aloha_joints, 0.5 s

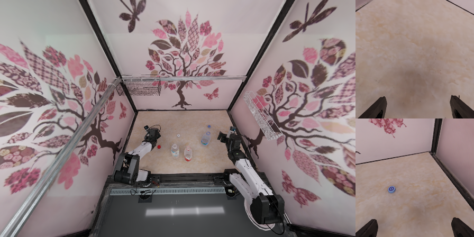R joints 2 45 24 -3 14 9, 297 -335 182, 90 -22 -38, -26 -97 -5, 93. L joints -12 80 36 -2 -23 -37, 354 298 89, 71 26 -65, 49 -85 19, 78. Camera -126 63 894, 64 0 -77, -1 -100 -1
[-0.218, 1.395, 0.621, -0.034, -0.403, -0.645, 0.83, 0.043, 0.777, 0.423, -0.056, 0.253, 0.157, 1.00]

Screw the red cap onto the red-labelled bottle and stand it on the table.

[-0.259, 1.474, 0.865, -0.606, -0.334, -1.127, 0.73, 0.548, 0.503, 0.503, -0.572, 0.683, 0.405, 1.00]
